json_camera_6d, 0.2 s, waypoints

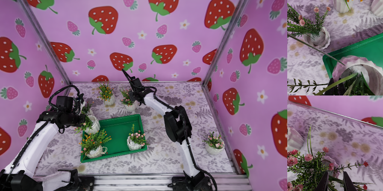R -60 -11 988, -24 -6 97, 94 -27 22, 25. L -342 138 804, 7 20 98, 99 13 -10, 9. Camera 887, 0 -64 -77
{"right": {"position": [-0.060, -0.011, 0.988], "rotation": [-0.247, -0.961, -0.126, 0.938, -0.270, 0.218], "gripper": 0.025}, "left": {"position": [-0.342, 0.138, 0.804], "rotation": [0.145, -0.971, 0.188, 0.987, 0.128, -0.102], "gripper": 0.009}}

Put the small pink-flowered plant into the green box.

{"right": {"position": [-0.062, -0.007, 1.002], "rotation": [-0.232, -0.965, -0.125, 0.945, -0.254, 0.207], "gripper": 0.026}, "left": {"position": [-0.342, 0.138, 0.804], "rotation": [0.146, -0.971, 0.188, 0.987, 0.128, -0.101], "gripper": 0.000}}
